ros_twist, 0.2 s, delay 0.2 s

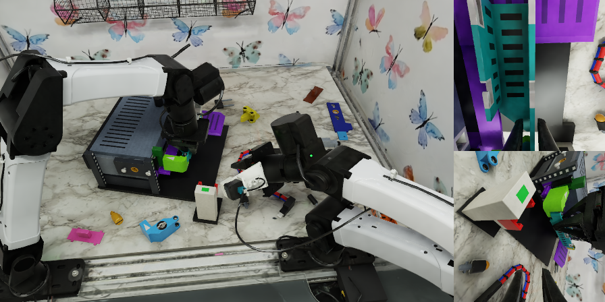R 163 -137 123, 49 65 -57, 57 25 78, 23. L 268 -28 99, 18 -3 -98, -26 -97 -1, 17. Camera -307 -70 685, 69 -6 -72, -10 -100 -1

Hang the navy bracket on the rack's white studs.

right_twist: {linear: {x: 0.000, y: 0.000, z: 0.000}, angular: {x: 0.00, y: 0.00, z: 0.00}}
right_gripper: {position: 0.023}
left_twist: {linear: {x: -0.005, y: -0.003, z: 0.001}, angular: {x: 0.03, y: -0.01, z: -0.03}}
left_gripper: {position: 0.018}
